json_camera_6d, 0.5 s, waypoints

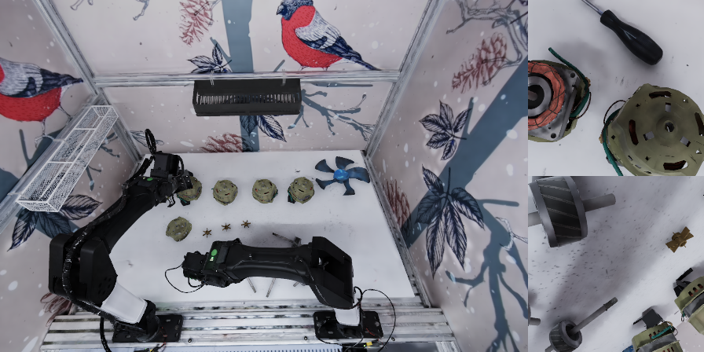R -64 247 763, 19 6 98, -51 -85 15, 64. L -334 28 883, -25 -3 97, 92 -33 22, 91. Camera 880, -1 -64 -77
{"right": {"position": [-0.064, 0.247, 0.763], "rotation": [-0.839, 0.529, 0.128, -0.511, -0.847, 0.146], "gripper": 0.064}, "left": {"position": [-0.334, 0.028, 0.883], "rotation": [-0.313, -0.944, -0.104, 0.917, -0.329, 0.225], "gripper": 0.091}}

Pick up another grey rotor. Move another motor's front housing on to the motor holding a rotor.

{"right": {"position": [-0.068, 0.255, 0.769], "rotation": [-0.984, 0.123, 0.131, -0.090, -0.968, 0.234], "gripper": 0.064}, "left": {"position": [-0.272, 0.013, 0.922], "rotation": [-0.499, -0.860, -0.106, 0.701, -0.473, 0.534], "gripper": 0.093}}
